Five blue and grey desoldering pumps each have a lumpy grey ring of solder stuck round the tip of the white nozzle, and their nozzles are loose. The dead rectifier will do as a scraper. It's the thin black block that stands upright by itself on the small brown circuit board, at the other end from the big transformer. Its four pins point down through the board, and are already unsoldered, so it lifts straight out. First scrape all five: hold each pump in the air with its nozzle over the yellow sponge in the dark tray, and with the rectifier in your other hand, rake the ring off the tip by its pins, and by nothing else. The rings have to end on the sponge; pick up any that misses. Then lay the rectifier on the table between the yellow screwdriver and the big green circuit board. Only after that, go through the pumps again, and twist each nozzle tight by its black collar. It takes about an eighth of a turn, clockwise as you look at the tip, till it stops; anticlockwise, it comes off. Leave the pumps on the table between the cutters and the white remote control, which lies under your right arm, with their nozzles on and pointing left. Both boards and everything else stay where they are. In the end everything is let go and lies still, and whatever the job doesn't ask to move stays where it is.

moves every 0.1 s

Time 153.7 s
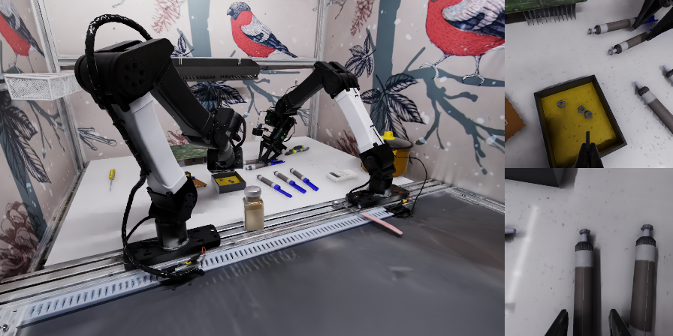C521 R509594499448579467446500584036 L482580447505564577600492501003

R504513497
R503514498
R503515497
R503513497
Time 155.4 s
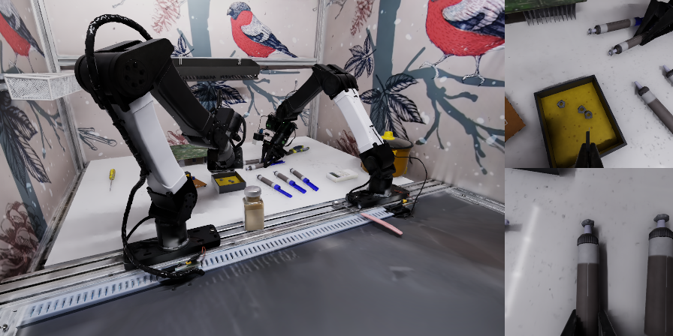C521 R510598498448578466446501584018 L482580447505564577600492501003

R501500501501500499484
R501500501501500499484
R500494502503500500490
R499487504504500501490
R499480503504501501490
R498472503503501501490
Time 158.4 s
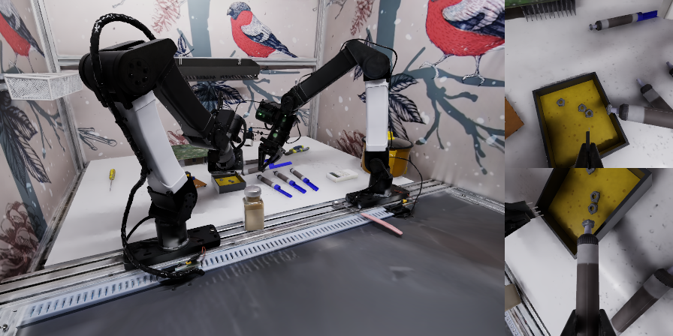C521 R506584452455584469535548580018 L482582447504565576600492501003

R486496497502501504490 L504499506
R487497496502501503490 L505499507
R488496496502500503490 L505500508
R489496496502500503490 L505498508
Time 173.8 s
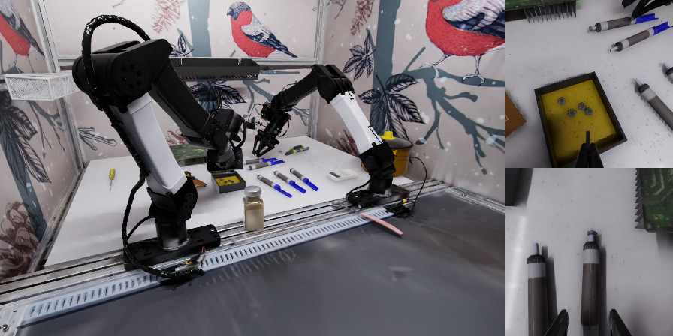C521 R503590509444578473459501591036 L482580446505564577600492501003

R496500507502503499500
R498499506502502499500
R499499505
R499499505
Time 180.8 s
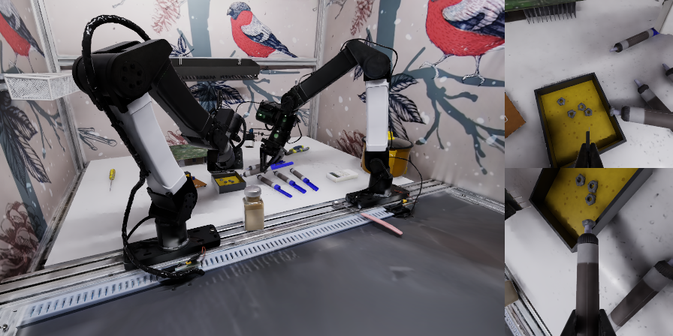C521 R508584451458585469537547580018 L482580446505564577600491501003

R482490500502502508490 L502504503
R483490500502501507490 L502503503
R483489500502500507490 L503502504
R484490499501500507490 L504503506
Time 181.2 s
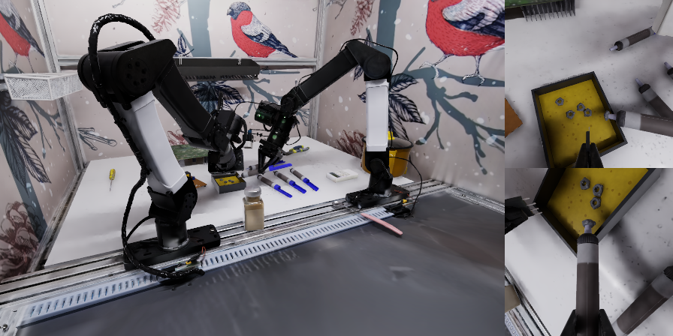C521 R506585450456585470537547580018 L482582447505564576600492501003

R485490499501500506490 L504503506
R486491499501500506490 L504502507
R488491501501500506490 L503498506
R489491502501500506490 L503496505
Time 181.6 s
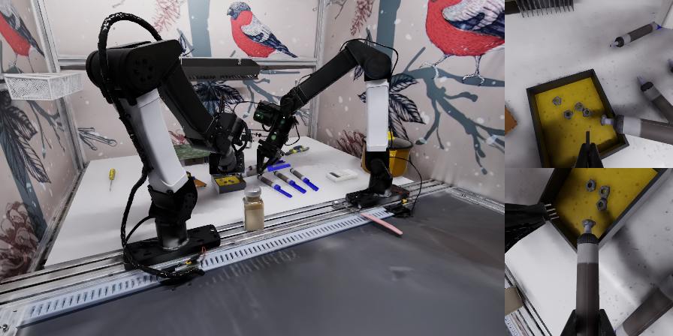C521 R505585449456585470537547580018 L483584447504565576600492501003

R489491503501500506490 L502495505
R489490503501500506490 L502496504
R489490503501500506490 L502496504
R490490503501499505490 L502496504
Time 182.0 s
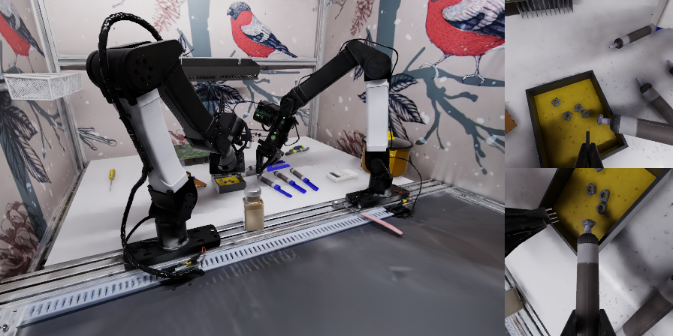C521 R504585449455584471537547580018 L483584447505565576600492501003

R492491502501499504490 L501496503
R494492501500499504490 L501497503
R494492501500500503490
R495493501
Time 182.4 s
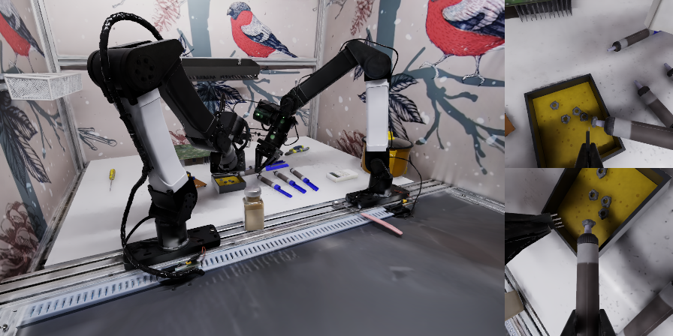C521 R503584450453584471536548580018 L483583448505564576600492501003

R496494501
R498496500
R500498500
hold
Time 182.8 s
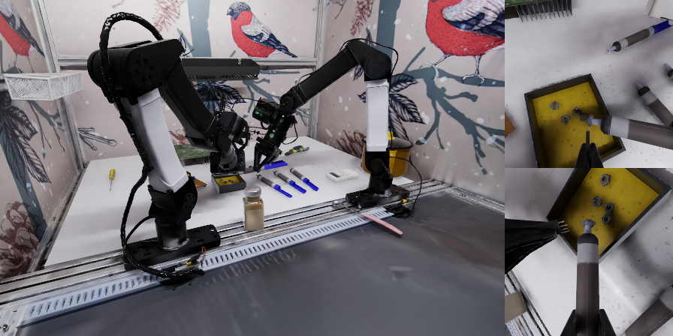C521 R502583450452583471535548580018 L483583448505564576600492501003

hold
hold
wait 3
L501501502
L502502504
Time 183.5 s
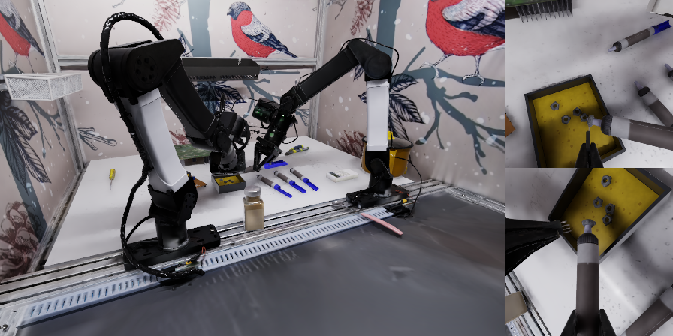C521 R502582450452583471535548580018 L484583449505564576600492501003

L503503506
L504502506
L503501505
L502500503
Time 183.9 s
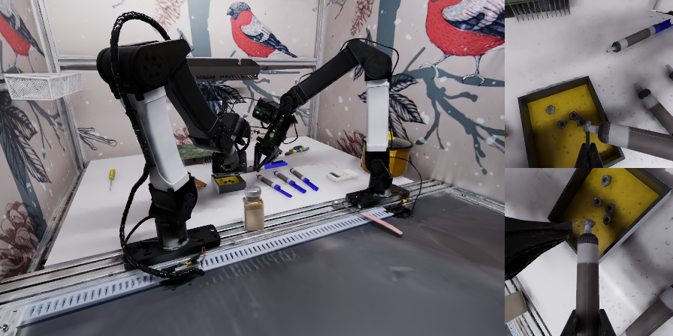C521 R502582450452583471535548580018 L485584450505565576600492501003

hold
hold
L500500501
hold
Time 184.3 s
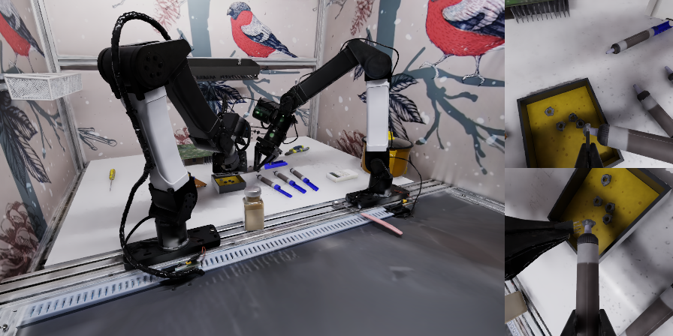C521 R503583450452583471535548580018 L485584451505564577600492501003

L500501501
L500501501
L500501502
L500502502
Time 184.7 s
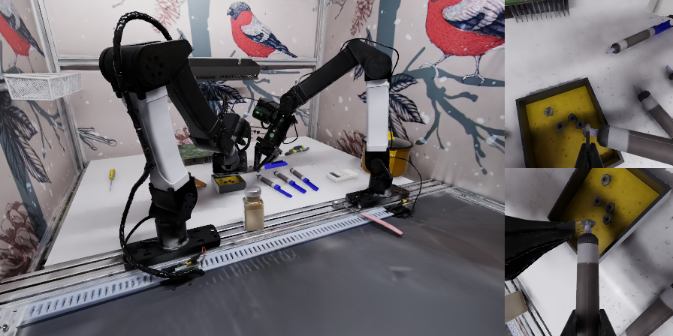C521 R503583450452583471535548580018 L485584451505564576600492501003

L501501503
L501501503
L501501503
L500501503
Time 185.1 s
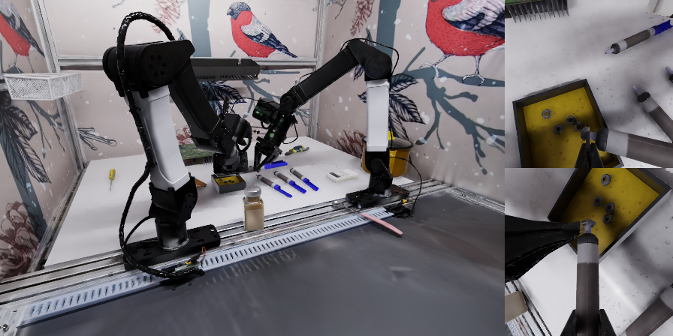C521 R503583450452583471535548580018 L485585452505564576600492501003

hold
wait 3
L498500501
L497501502500499501498
L494502502
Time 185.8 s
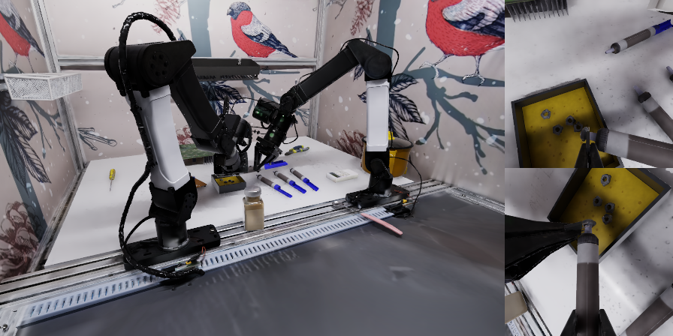C521 R503583450452583471535548580018 L485585452505564576600492501003

L491503503500498502498
L488502503500497503498
L486503502500497504498
R501501499 L483503502499496505498
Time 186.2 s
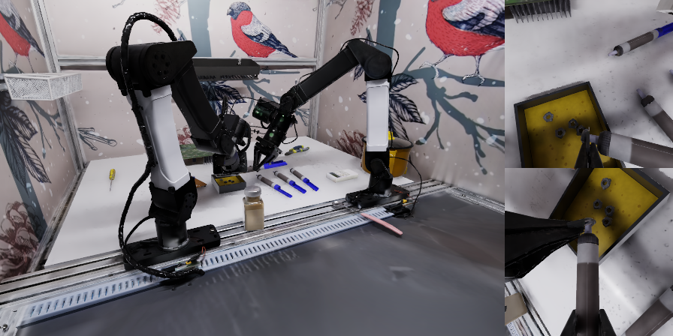C521 R502582450451583472535548580018 L484585453503564577600492503003

R502501498 L481503502499496505498
R502501499 L482502502499496505498
L484502501499497505498
L488502500499499505498
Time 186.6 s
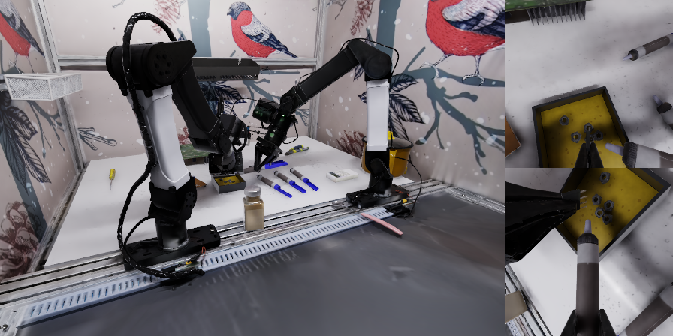C521 R503583450453583471536548580018 L480585454499564577600494507003

L488502500498499505498
L488502500498499505498
L489503500498498505498
L488503499498498505498
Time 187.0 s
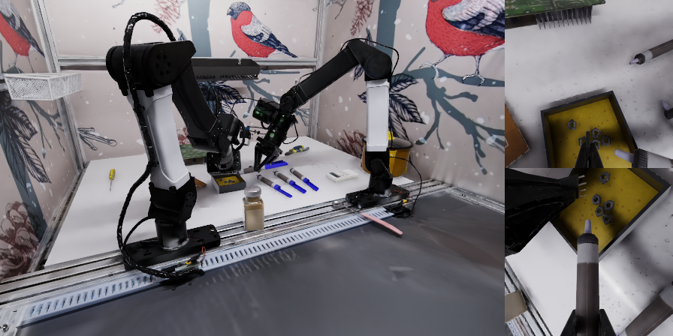C521 R503583450453583471536548580018 L478585455497563577600495508003

L487504498498498505498
L488505498497499504498
L491505497497499504498
L494505496497500504498
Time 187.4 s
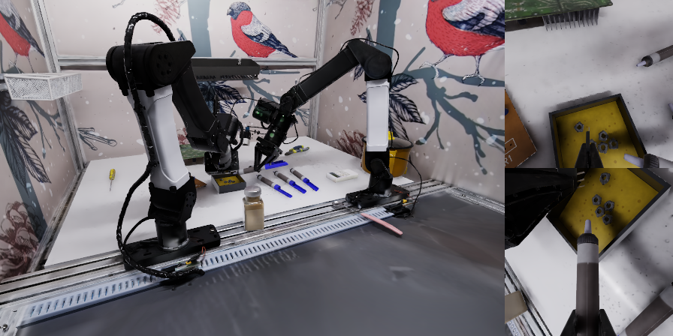C521 R503583450452583471536548580018 L476585455494563577599496510003

L496505496497501503498
L496505496497501503498
L496505496497501503498
L496504496497500503498
